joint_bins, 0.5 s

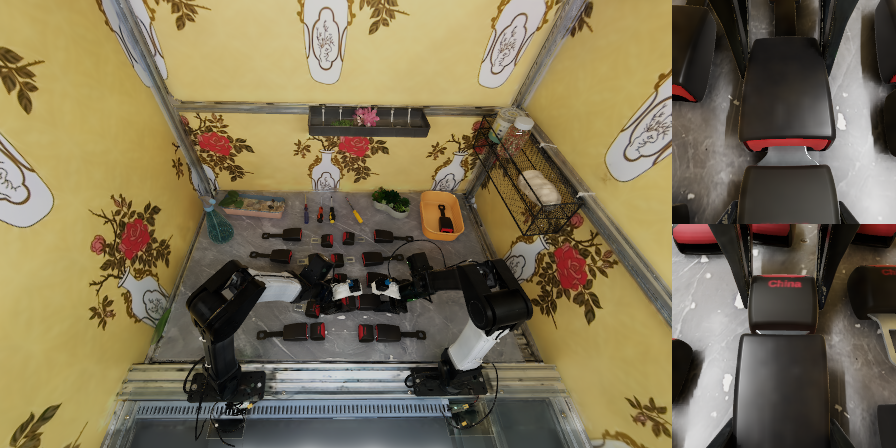R joints 10 99 35 -13 -53 -73, 234 -130 25, -1 80 -60, 100 1 -1, 48. L joints -43 106 49 0 30 37, 233 -29 28, 0 -69 -73, -100 0 0, 50. Camera -137 26 899, 63 -3 -78, -3 -100 1

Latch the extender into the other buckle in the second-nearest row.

121 129 130 116 143 123 84 134 126 120 115 123 130 84
